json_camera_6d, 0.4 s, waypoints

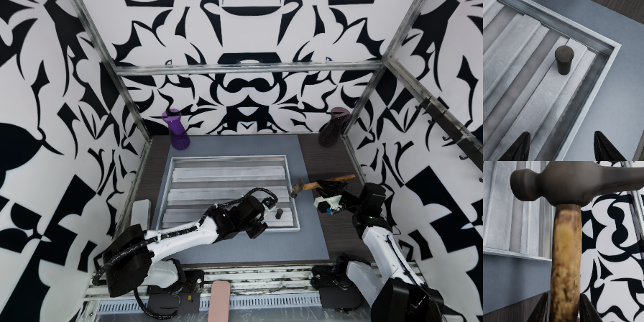R 302 95 794, -66 -41 63, 4 -85 -52, 26. L 73 228 788, 53 19 83, 53 68 -50, 56. Camera 880, 0 -60 -80
{"right": {"position": [0.302, 0.095, 0.794], "rotation": [-0.749, 0.316, -0.583, 0.043, -0.854, -0.518], "gripper": 0.026}, "left": {"position": [0.073, 0.228, 0.788], "rotation": [0.657, -0.706, -0.265, 0.534, 0.684, -0.498], "gripper": 0.056}}

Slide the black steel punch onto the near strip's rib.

{"right": {"position": [0.363, 0.108, 0.804], "rotation": [-0.833, -0.299, -0.465, 0.388, -0.915, -0.107], "gripper": 0.000}, "left": {"position": [0.073, 0.228, 0.788], "rotation": [0.657, -0.704, -0.272, 0.531, 0.687, -0.496], "gripper": 0.056}}
